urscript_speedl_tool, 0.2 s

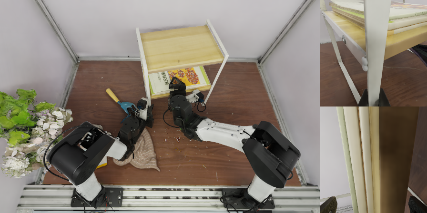R 68 609 426, -8 23 97, 3 97 -22, 92. L -40 675 366, 41 17 90, 91 -1 -41, 11. Camera 769, 1 88 47, 100 -1 0

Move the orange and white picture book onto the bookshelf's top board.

speedl(in_tool([-0.003, -0.001, 0.004, -0.01, 0.00, 0.01]), a=5) # right
rq_move(6) # right
speedl(in_tool([0.000, 0.000, 0.000, 0.00, 0.00, 0.00]), a=5) # left
rq_move(242) # left
